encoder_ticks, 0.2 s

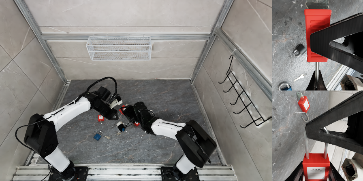R joints 41 91 44 22 -8 -104, 326 13 157, 58 70 -42, 13 43 89, 38. L joints -29 97 76 -54 28 3, 279 59 146, -3 -52 -85, -58 -69 44, 3. Camera -120 -65 880, 65 0 -76, 0 -100 0
2519,3079,2545,2303,1962,864,38,1717,3153,2916,1437,2368,2085,3

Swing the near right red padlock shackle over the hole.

2540,3081,2537,2282,1915,859,0,1723,3160,2935,1501,2386,2082,0
